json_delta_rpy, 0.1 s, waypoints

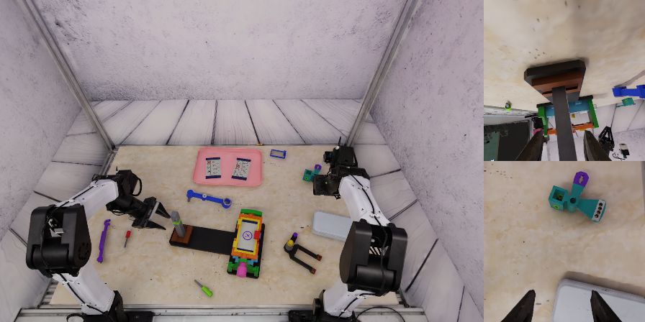R 394 -360 147, 48 -1 -88, -5 -100 -1, 51. L 292 204 93, -5 -66 -75, 96 -24 15, 36. Camera -133 -67 892, 66 0 -75, 0 -100 0

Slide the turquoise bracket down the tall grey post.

{"right": {"position": {"x": 73.5, "y": -12.9, "z": -23.9}, "rotation": {"roll": -0.8, "pitch": -0.6, "yaw": -6.5}, "grip": 0.58}, "left": {"position": {"x": -1.0, "y": 31.2, "z": 15.5}, "rotation": {"roll": 5.3, "pitch": -13.5, "yaw": -7.1}}}
